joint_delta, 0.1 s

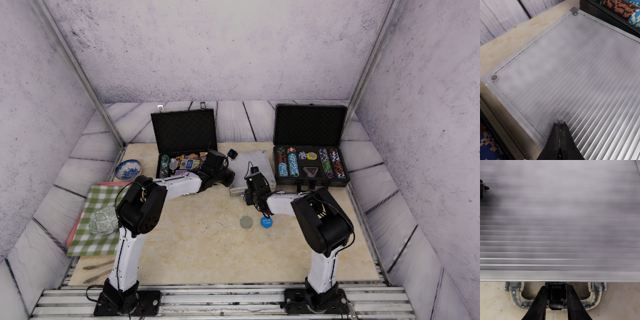R joints 30 106 53 2 12 15, 405 -125 48, 66 11 -74, 16 -99 0, 18. L joints -33 128 88 -1 4 4, 490 -27 78, 60 -48 -64, -64 -77 -2, 0. Camera -133 -58 884, 65 0 -76, -1 -100 0

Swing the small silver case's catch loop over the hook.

R501507494511503502499 L499512492471503500500
